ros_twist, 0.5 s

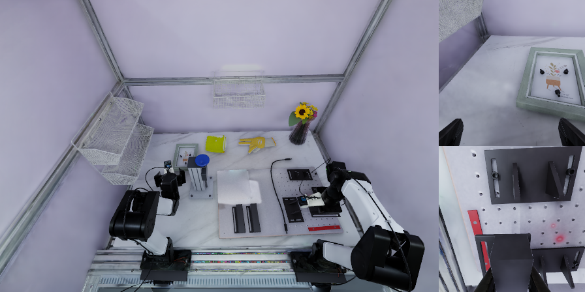R 187 -342 112, 1 0 -100, 100 2 1, 29. L 375 347 95, 89 32 -33, 29 -95 -12, 95. Camera -117 64 879, 65 3 -76, 2 -100 -3

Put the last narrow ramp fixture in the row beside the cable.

right_twist: {linear: {x: 0.012, y: 0.090, z: 0.003}, angular: {x: -0.01, y: 0.00, z: -0.69}}
right_gripper: {position: 0.019}
left_twist: {linear: {x: 0.000, y: 0.000, z: 0.000}, angular: {x: 0.00, y: 0.00, z: 0.00}}
left_gripper: {position: 0.095}
